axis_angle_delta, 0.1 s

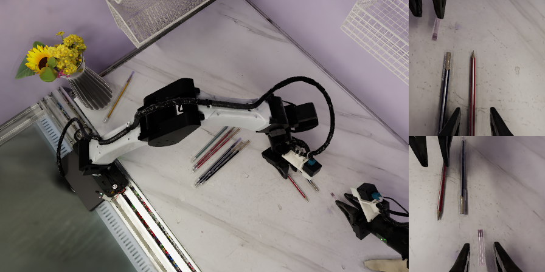R 462 -218 41, 7 72 -70, 99 -12 -1, 28. L 404 -63 36, -12 -69 -72, -99 10 6, 30. Camera 139 -3 779, 19 23 -96, 77 -64 0

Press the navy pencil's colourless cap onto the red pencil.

right position: 0.0 -0.5 -1.6; rotation: -0.91 0.38 0.16 1.1; gripper: 2.8
left position: 0.5 -0.2 -0.1; rotation: -0.06 -0.98 0.19 2.6; gripper: 3.0
